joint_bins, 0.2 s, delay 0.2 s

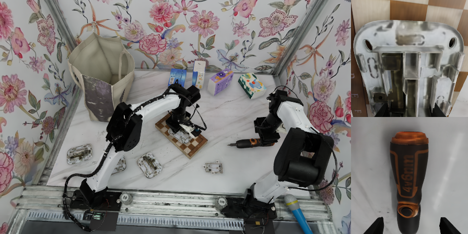R joints -14 93 67 -63 0 67, 276 -371 83, 2 0 -100, -99 -15 -2, 62. L joints -44 134 118 -75 1 83, 323 -7 52, -2 2 -100, -80 59 3, 42. Camera -150 -14 859, 55 2 -83, 4 -100 0

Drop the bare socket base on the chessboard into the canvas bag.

128 128 128 128 128 128 166 128 129 133 126 128 128 0
